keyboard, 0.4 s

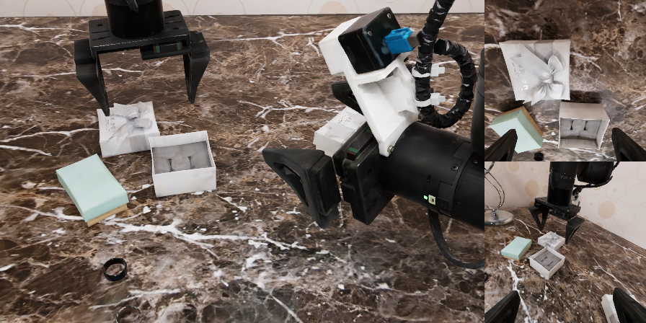R 60 256 351, -68 18 71, 68 -21 70, 95. L -111 315 486, 0 100 0, 97 0 26, 94. Camera 397, 0 65 76, 100 1 0

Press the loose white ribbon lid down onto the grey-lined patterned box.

L> a25 f19 w25 q1
